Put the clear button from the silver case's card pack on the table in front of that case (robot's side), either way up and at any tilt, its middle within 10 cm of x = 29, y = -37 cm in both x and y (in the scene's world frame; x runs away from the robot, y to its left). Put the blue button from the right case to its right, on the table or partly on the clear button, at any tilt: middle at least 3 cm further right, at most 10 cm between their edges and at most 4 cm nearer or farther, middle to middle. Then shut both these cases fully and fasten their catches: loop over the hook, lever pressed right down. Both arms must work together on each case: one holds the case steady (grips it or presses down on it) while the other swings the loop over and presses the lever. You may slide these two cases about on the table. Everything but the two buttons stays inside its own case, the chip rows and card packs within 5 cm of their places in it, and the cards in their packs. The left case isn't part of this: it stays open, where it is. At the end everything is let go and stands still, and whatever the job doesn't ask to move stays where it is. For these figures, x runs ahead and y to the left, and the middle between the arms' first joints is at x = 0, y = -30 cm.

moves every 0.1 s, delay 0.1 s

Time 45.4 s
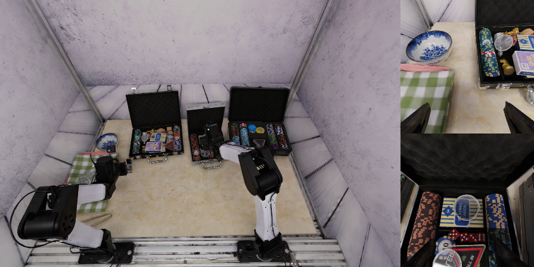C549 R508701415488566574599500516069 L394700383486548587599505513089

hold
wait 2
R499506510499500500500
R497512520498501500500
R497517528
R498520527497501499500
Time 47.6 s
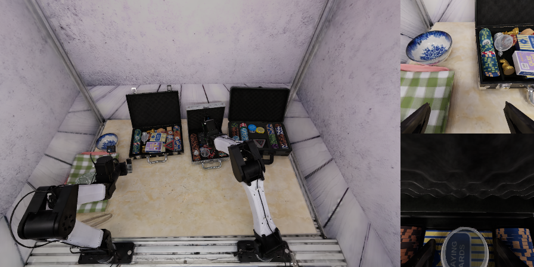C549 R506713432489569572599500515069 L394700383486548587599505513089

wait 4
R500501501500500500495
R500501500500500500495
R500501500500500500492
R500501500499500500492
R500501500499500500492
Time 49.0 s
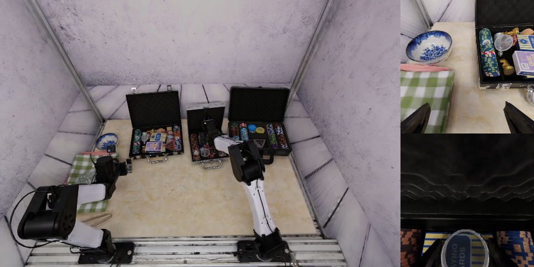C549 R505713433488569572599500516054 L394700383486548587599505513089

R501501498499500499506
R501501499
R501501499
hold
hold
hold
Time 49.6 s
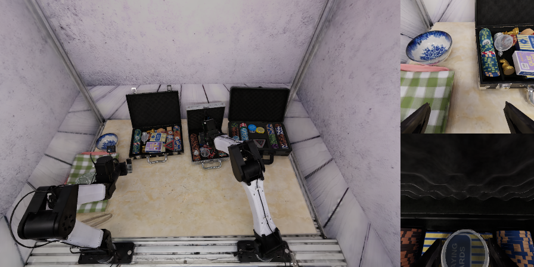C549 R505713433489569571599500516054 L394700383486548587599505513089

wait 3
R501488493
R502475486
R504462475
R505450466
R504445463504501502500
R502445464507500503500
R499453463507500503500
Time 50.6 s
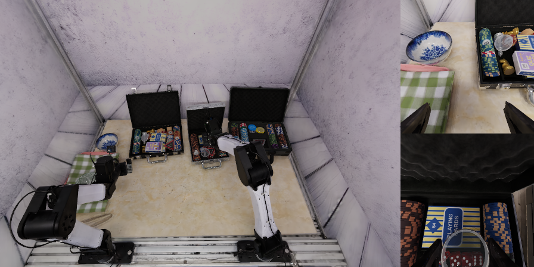C549 R510704420491573568599498515054 L394700383486548587599505513089

R498465462506499503500
R499472461506499504500
R500476460506498504500
R498476462508498505500
R495476464509498506500
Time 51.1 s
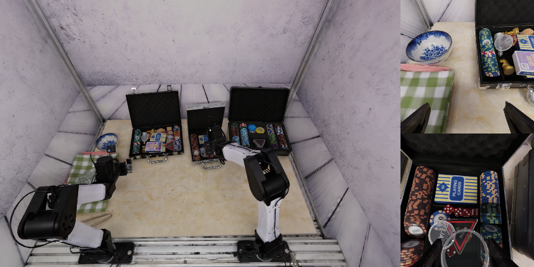C549 R513702401491575565598496518054 L394700383486548587599505513089

R494478465510498506500
R490483466509498506500
R487487467509498506500
R485490468509498506500
R483494469509499506500
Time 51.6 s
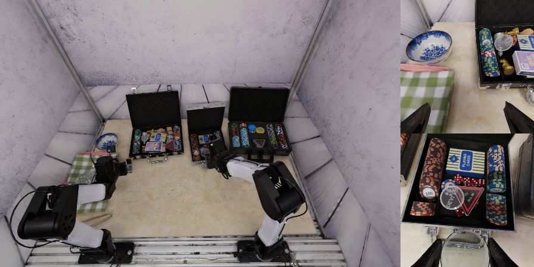C549 R511704383488575565597496523054 L394700383486548587599505513089

R482496470509500507500
R481496472509500507500
R480497473509500507500
R480498474509501508500
R480498475509501508500
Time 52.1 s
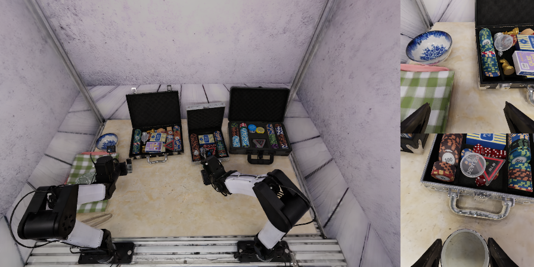C549 R506711368485575564596495528054 L394700383486548587599505513089

R485492486509502508500
R488493493509503508500
R489494497509504509500
R490499495508503508500
R490502493506502507500
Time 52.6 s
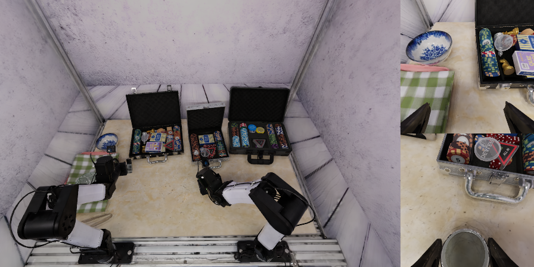C549 R502714361484573567596495528054 L394700383486548587599505513089

R492503497505502506500
R494502501505502506500
R495501503505502506500
R495501502505502506500
R495500502505501506500
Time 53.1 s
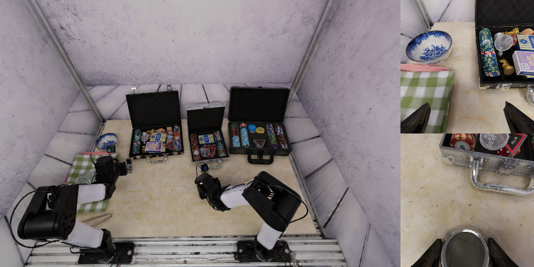C549 R502719359484572567596496528054 L394700383486548587599505513089

R494500501505501506500
R494498501505501506500
R495498500504501505500
R497498499502501504500
R498498499502501503500
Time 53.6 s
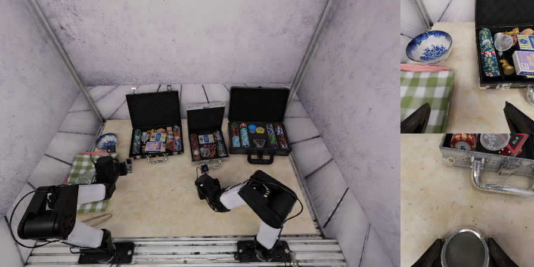C549 R501720360483570569596497527054 L394700383486548587599505513089

R498498498502501503500
R498498498502500503500
R498498499502500503500
R498498500
R498498500
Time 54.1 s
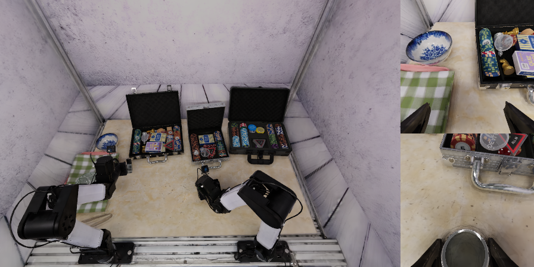C549 R501720359482569570596499527054 L394700383486548587599505513089

R498498500
R498498501
R499498501
R499498501
hold
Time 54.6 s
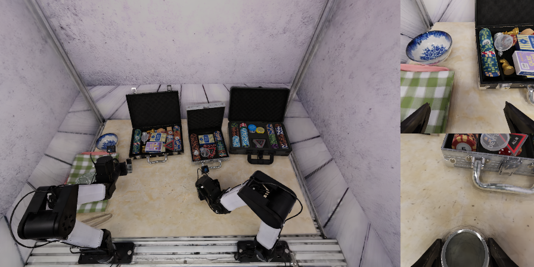C549 R501720359481569570596499527054 L394700383486548587599505513089

hold
R500499501500500500515
R500499501500500500515
R500499501500500500510
hold
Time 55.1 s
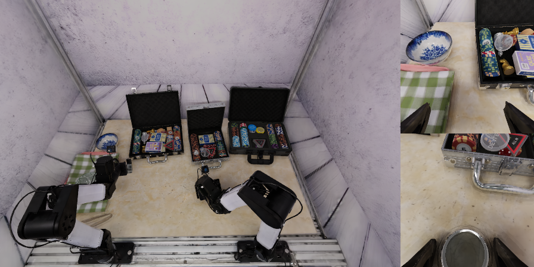C549 R501720359481568570596499527067 L394700383486548587599505513089

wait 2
R503476502
R507453504
R515448513500499500500
R523458521499498500500
R532482521495496496500
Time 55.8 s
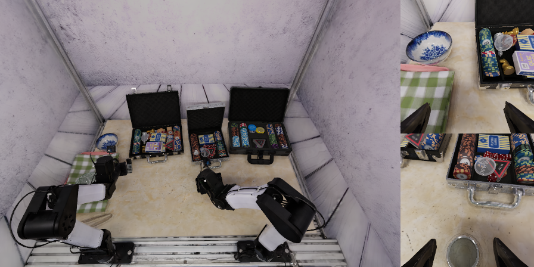C549 R503702365479563575597503524067 L394700383486548587599505513089

R523501509492494493500
R518498510494492495500
R517490517496492498500
R522485525498492500500
R517486520499494500500
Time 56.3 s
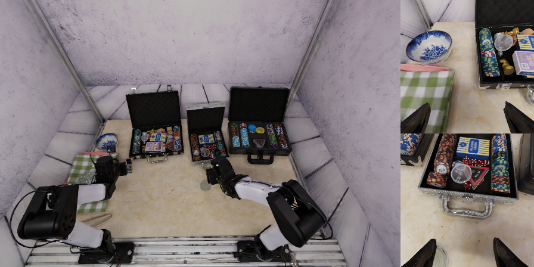C549 R517702373483570570597500524067 L394700383486548587599505513089

R514487519499492500500
R515489519498491500500
R521487525498491500500
R517492520498493500500
R515496518496492499500
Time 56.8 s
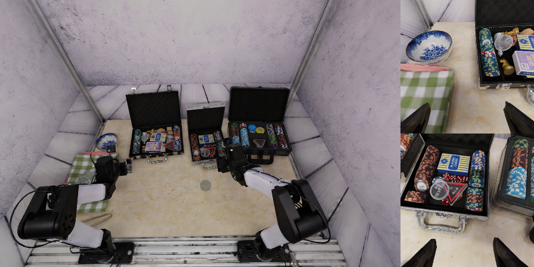C549 R528696383482568571597499525067 L394700383486548587599505513089

R516497518495491499500
R521494524496491500500
R518494519497493500500
R517497517497492500500
R518498517496492500500
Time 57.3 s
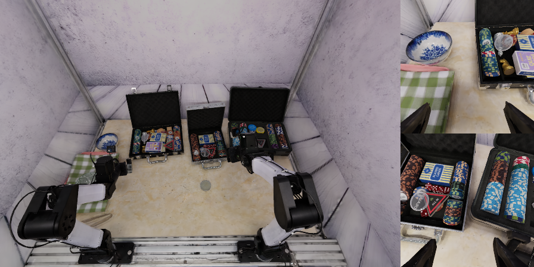C549 R537693392480570569596499529067 L394700383486548587599505513089

R523497522496492501500
R519497517497493501500
R518499515497492501500
R519501515496491501500
R525501521496491501500
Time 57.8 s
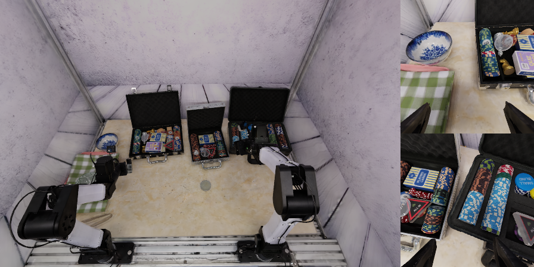C549 R547691401478571567594499533067 L394700383486548587599505513089

R521501515497493501500
R520503513497493502500
R520504512497491502500
R526504518497491502500
R521505513498492502500
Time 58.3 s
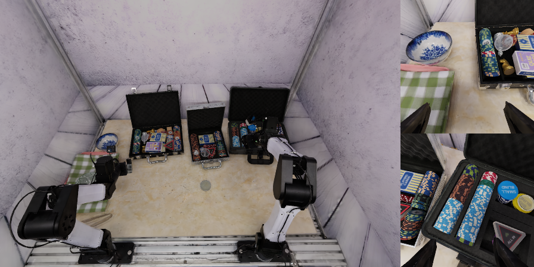C549 R560690410476571566593498536067 L394700383486548587599505513089

R522506511497492503500
R521506511497491503500
R527505517498491503500
R520506510497493503500
R517509513497493503495
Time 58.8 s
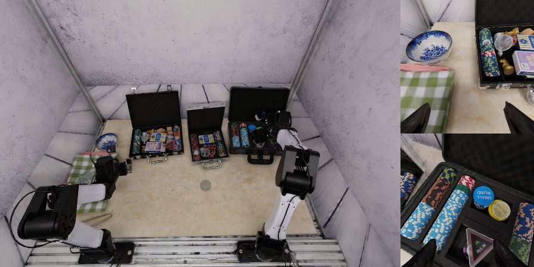C549 R574690418475571565592497539067 L394700383486548587599505513089

R512511519497492504495
R513511527497492504500
R507513518497493504500
R499514512496495505500
R490513509496496505500
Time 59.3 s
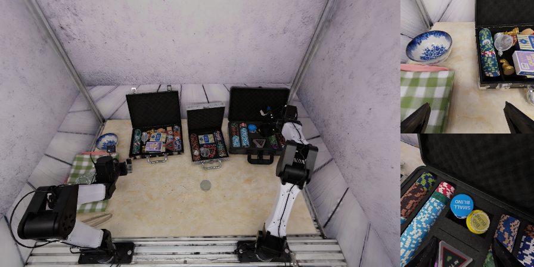C549 R581693428472572564591497542063 L394700383486548587599505513089

R486510514497496504500
R486511513497496504500
R484512510496496504500
R485512507496497504500
R487511506496498504500
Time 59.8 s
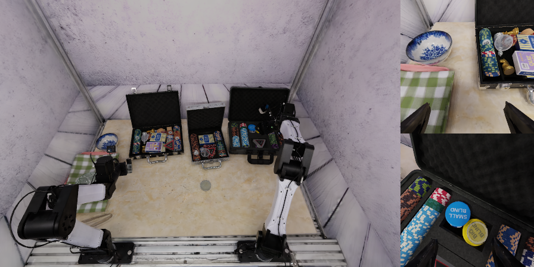C549 R579694434471571564590497544063 L394700383486548587599505513089

R489511505496499504500
R490511506497499504500
R490512506496499504500
R491511503496499503500
R492510501496499503500
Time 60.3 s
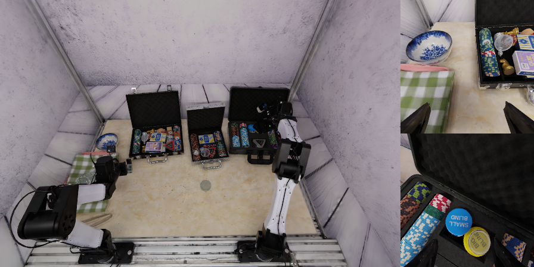C549 R578695437470571564590498545063 L394700383486548587599505513089

R493510498496499503500
R494509498497499503500
R494509498497499503500
R494509498497499503500
R495508498497499503500
R495507499498498502500
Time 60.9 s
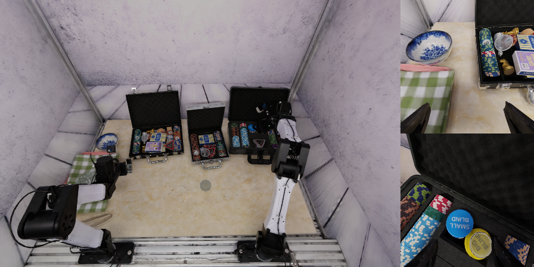C549 R577696437470572562590500544063 L394700383486548587599505513089

R496502499
R497498500
R498496500
R499497501
R499498501
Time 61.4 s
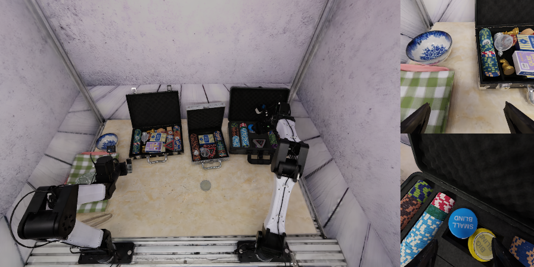C549 R576698436468572561589502545063 L394700383486548587599505513089

hold
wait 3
R497506506
R495513511
R495514511
R496518511
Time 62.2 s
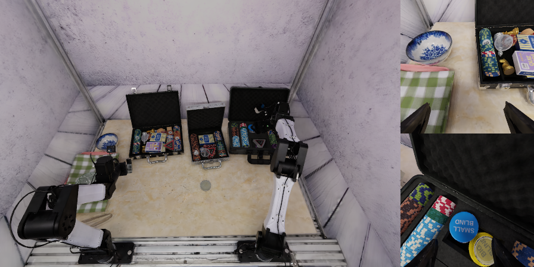C549 R574699438467572561588501547063 L394700383486548587599505513089

R498517510
R500513511
R501509509
R501508508
R502508508500503500500
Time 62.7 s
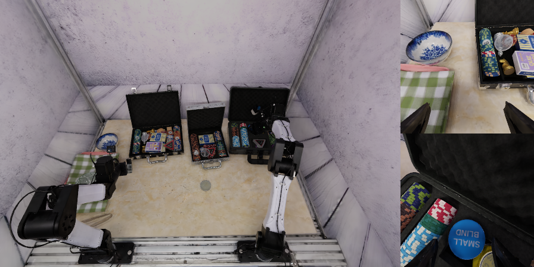C549 R572704440465572560588502548063 L394700383486548587599505513089

R502508508500503499500
R502510507500503499500
R502511507500503499500
R503510506500503499500
R504508505500503499500
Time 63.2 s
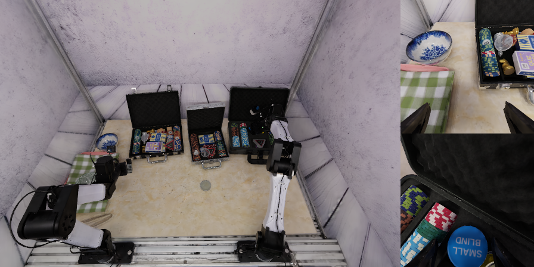C549 R571706442465572560588502548063 L394700383486548587599505513089

R505506504500503499500
R505506503499503499500
R505506503499503499500
R504506502499503499500
R504506501499503499500
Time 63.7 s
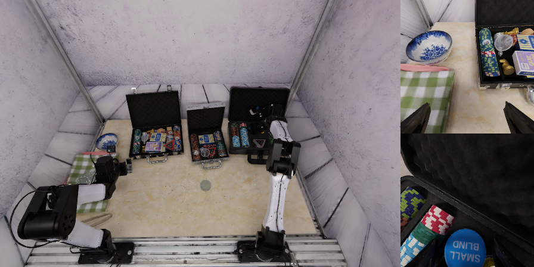C549 R572706443466572561588502547063 L394700383486548587599505513089

R503505500
R502505500
R501505499
R500505498
R499505498
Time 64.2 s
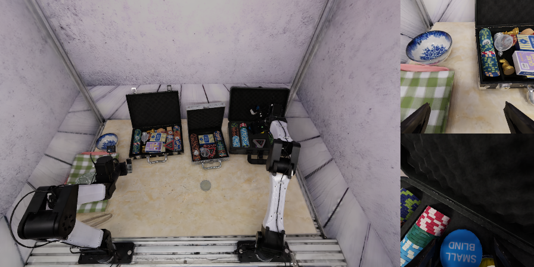C549 R573706444468572562589501545063 L394700383486548587599505513089

R499505498
R499505497
R499505497
R499505497
R500501494
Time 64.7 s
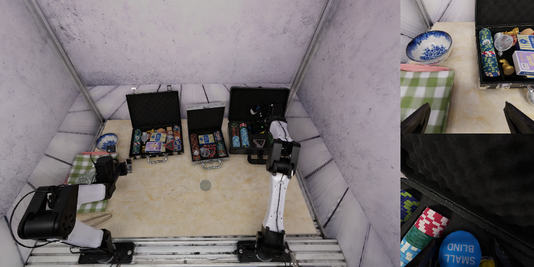C549 R573706444468571563589500545063 L394700383486548587599505513089

R501498491
R500500493
R499503495
R499505496497500500500
R499505496497500500500
R499505496497500500500
R499505496497500500500
R499505496497500500500
R499504496497500501500
R499504496497500501500
R499504496497500501500
R499504497
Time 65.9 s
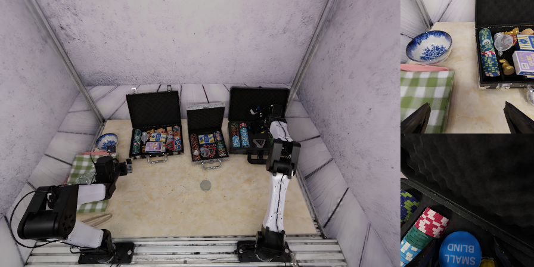C549 R573706444468571563589500545063 L394700383486548587599505513089

R499503497
R499503498
R499504499
R500503500
R500503500500500500495
R500502500500500500495
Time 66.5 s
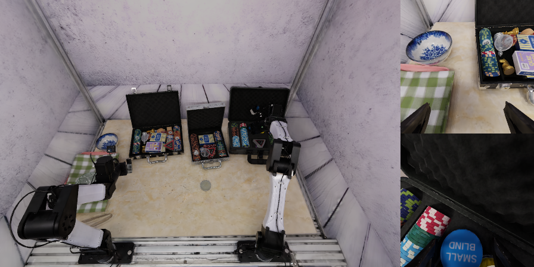C549 R572706444468571562589501545061 L394700383486548587599505513089

R500503500500500500492
R500503499499500500492
R500503499499500500492
R500503499499500500492
R500503499499500500492
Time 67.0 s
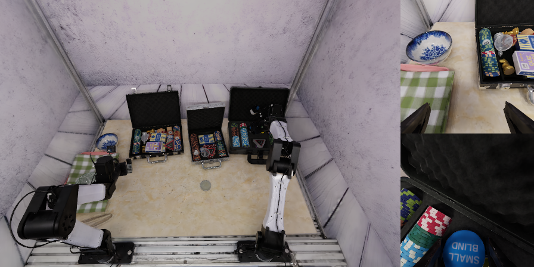C549 R572706444467571562589501545048 L394700383486548587599505513089

R500503500499500500492
R501503500500500500495
R500502500500500500495
R500503499500500500506
R500503499
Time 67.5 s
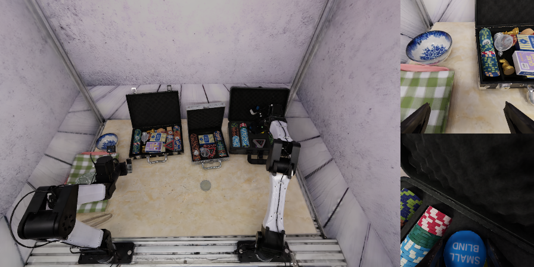C549 R572706444467572562589501546048 L394700383486548587599505513089

R500503499
R500503499
R500503499
R500503499
R500503499
R500503499
R500489493
R499475486
R499462473
R499449463
R500445457
R501443457505501499500
R503439464511501498500
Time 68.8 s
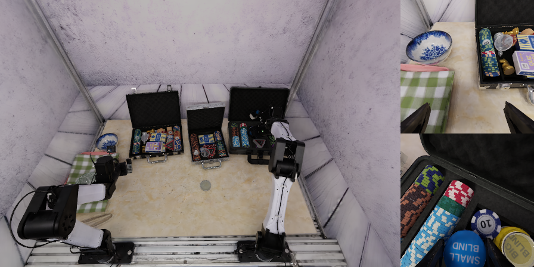C549 R568705427465579551589510545048 L394700383486548587599505513089

R507440483515501497500
R508442486517502497500
R509445486519503496500
R508448476518505496500
R510445490520504496500
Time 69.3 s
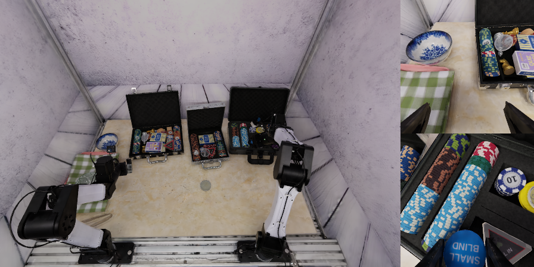C549 R567704409466581547590513543048 L394700383486548587599505513089

R507444494521505496500
R504449493521505496500
R499456481519506496500
R501454493519505496500
R496455498520505496500
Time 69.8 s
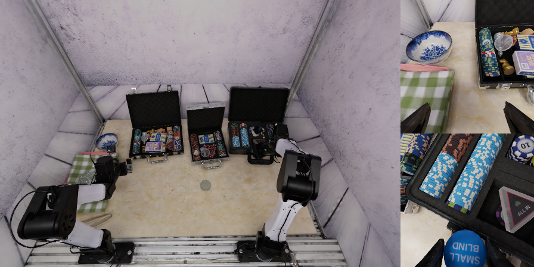C549 R565703394470581549592511538048 L394700383486548587599505513089

R492459499520505496500
R483466490519505497500
R487463499519504497500
R486462505520504497500
R484464507520505497500
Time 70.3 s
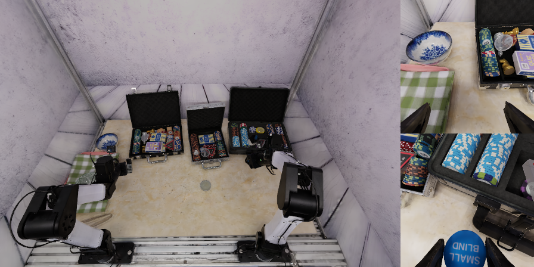C549 R558705384473582551593508535048 L394700383486548587599505513089

R476470499519504498500
R483466505519504499500
R484466508520505499500
R482467509521506500500
R475471502520506500500
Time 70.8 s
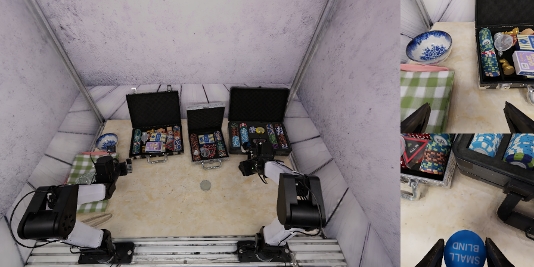C549 R548709375476582552594506534048 L394700383486548587599505513089

R480468508519504501500
R482467511520506501500
R480468510520506502500
R473473503520506502500
R478469509519505503500
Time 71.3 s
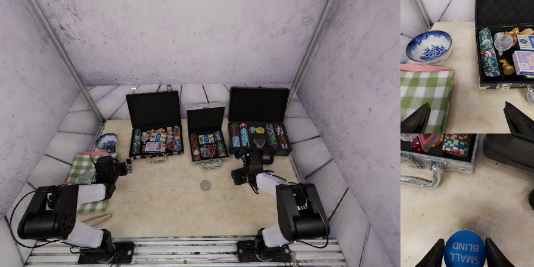C549 R537714365479583551594503534048 L394700383486548587599505513089

R479469511520507504500
R476470511520508505500
R470473505519507505500
R475471510519506506500
R480472515519508507500
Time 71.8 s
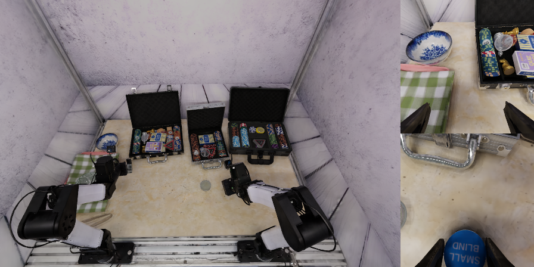C549 R527718357482584552594499534048 L394700383486548587599505513089

R483474518519508508500
R483477517518507509500
R481479517517506509500
R486476520517505509500
R487479519515504509500
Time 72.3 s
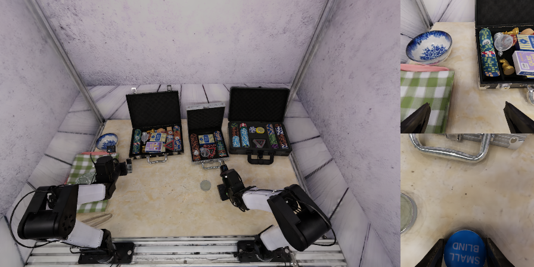C549 R524720355485580558595496530048 L394700383486548587599505513089

R492482518513503508500
R493485516511503507500
R494488514510502506500
R495491511509502506500
R496494508508501505500
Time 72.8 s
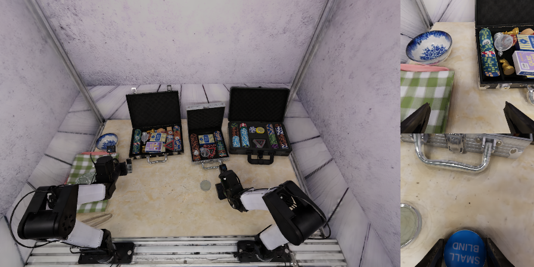C549 R522720358483576563596498527048 L394700383486548587599505513089

R497495506506501504500
R499495504504501503500
R500495502503501502500
R500495501503500502500
R500495500
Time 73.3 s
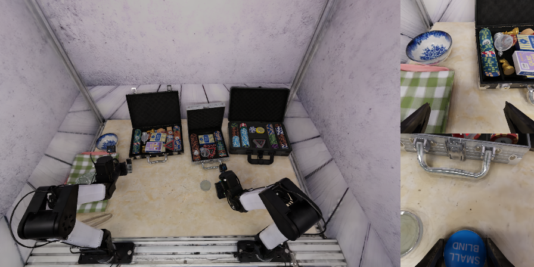C549 R522720359482573565596500527048 L394700383486548587599505513089

R501495500
R500495501
R500495500
R500495500
R501495500502500501514
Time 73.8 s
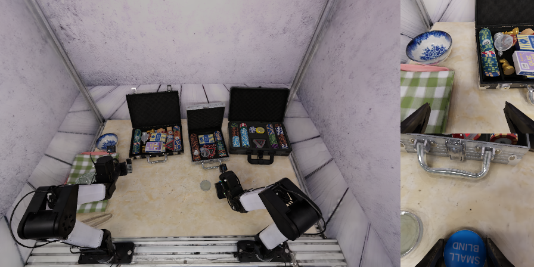C549 R522720359482573566596500527048 L394700383486548587599505513089

R501495500502501501513
R500495500501500501508
R499496500
R499496500
R499496500
R499474506502500502500
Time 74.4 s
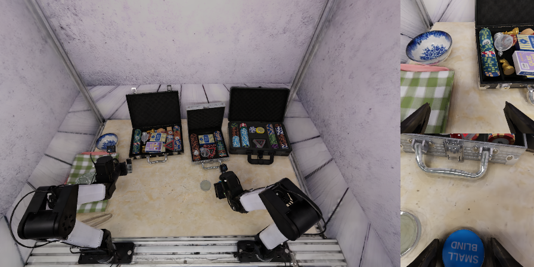C549 R522720359483573566597499526060 L394700383486548587599505513089

R499453513503500502500
R500441535508501503500
R498435559516502505500
R500448564517502505495
R499459559516501504495
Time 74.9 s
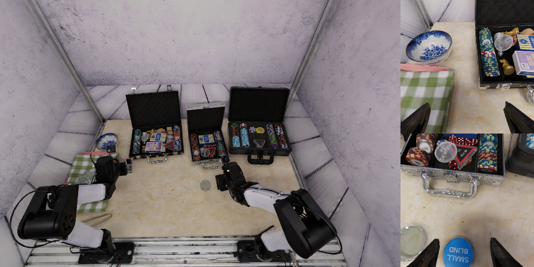C549 R524707367484571568597499524058 L394700383486548587599505513089

R497459558517501505500
R494459549518500505500
R494453553521500506500
R495450557522501506500
R496447565523502507500
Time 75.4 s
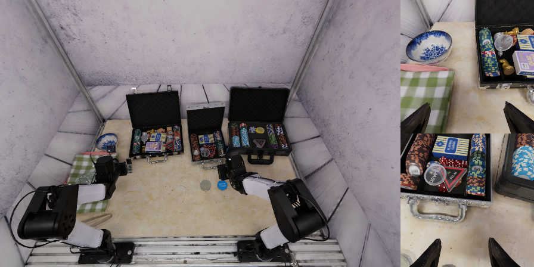C549 R526704378484569571597498523056 L394700383486548587599505513089

R496450555522501507500
R495456541519501506500
R496455542519501506495
R497450553521501506495
R499445564524502506500
